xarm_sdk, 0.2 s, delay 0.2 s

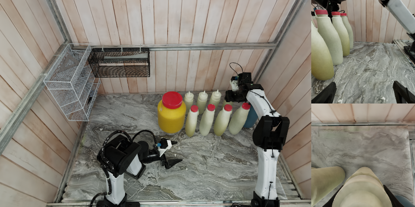R 596 -314 120, 54 4 -84, 4 -100 -2, 58. L 242 31 116, 21 -98 -4, -98 -21 -1, 90. Camera -139 101 911, 66 4 -75, 3 -100 -3
right.set_servo_cartesian([596.4, -314.0, 120.5, -178.7, -32.6, 1.8])
right.set_gripper_position(524)
left.set_servo_cartesian([242.5, 31.1, 115.5, -162.6, -87.6, -95.1])
left.set_gripper_position(815)

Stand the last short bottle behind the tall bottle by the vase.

right.set_servo_cartesian([596.0, -315.3, 118.5, -178.7, -32.4, 1.7])
right.set_gripper_position(152)
left.set_servo_cartesian([242.5, 31.1, 113.8, -173.4, -87.3, -84.4])
left.set_gripper_position(817)
